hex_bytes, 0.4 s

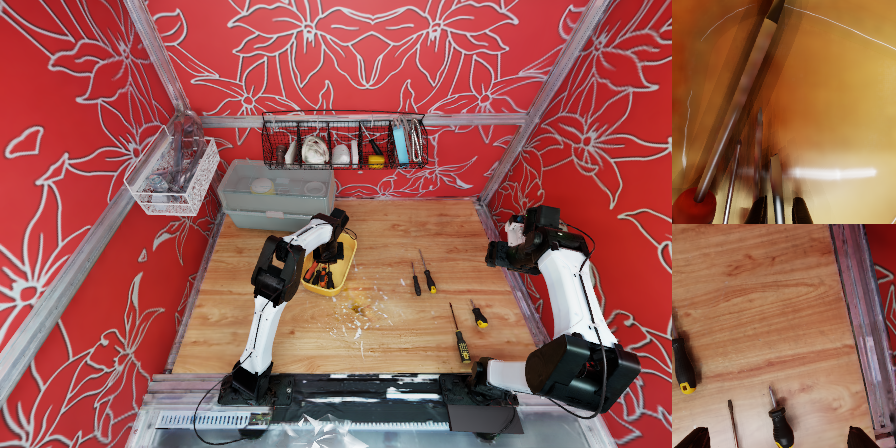R 472 675 416, 11 91 41, 97 -1 -25, 70. L -34 869 537, -2 99 10, 100 2 2, 13. Camera 890, -1 77 64, 100 1 0

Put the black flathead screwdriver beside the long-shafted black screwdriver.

8008008008008008003F87FB7FF8068037F8805DE9
